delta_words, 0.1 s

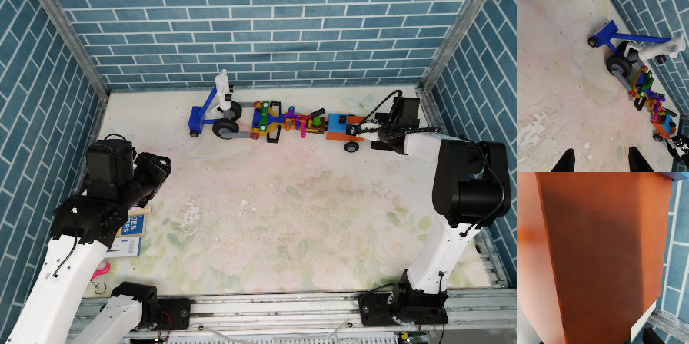R 357 780 617, 1 71 71, 7 -71 71, 61. L -224 599 369, 16 64 76, 59 -67 44, 42. Camera 833, -1 86 51, 100 1 0

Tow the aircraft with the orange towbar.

R left 4 up 15 near 14 ccw 3 tipleft 1 open 1 L open 1
